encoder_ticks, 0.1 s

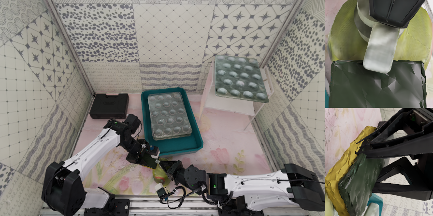R joints 81 71 32 21 25 -83, 138 52 190, 57 76 -30, 18 24 95, 3. L joints -25 78 61 -69 33 83, 170 124 158, -20 -53 -82, -95 32 2, 51. Camera -119 55 884, 64 0 -77, 0 -100 0
2965,2859,2409,2287,2336,1108,3,1762,2940,2748,1259,2424,2987,51

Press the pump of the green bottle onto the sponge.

2955,2897,2378,2352,2329,1102,2,1759,2939,2746,1264,2421,2984,47
